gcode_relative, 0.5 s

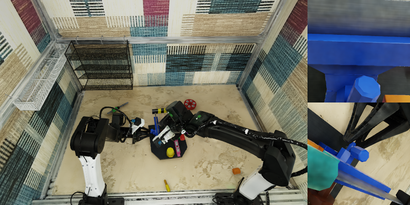R 290 15 177, 43 46 -78, 52 58 63, 59. L 330 89 68, 5 -98 -20, -100 -6 5, 22. Camera -147 70 872, 65 -2 -76, -4 -100 -1

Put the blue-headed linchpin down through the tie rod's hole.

T1 G91 G1 X0.0 Y0.0 Z0.0 A0.0 B0.0 C0.0 S59.4
T2 G91 G1 X1.4 Y2.7 Z-0.7 A0.1 B0.1 C0.5 S16.9
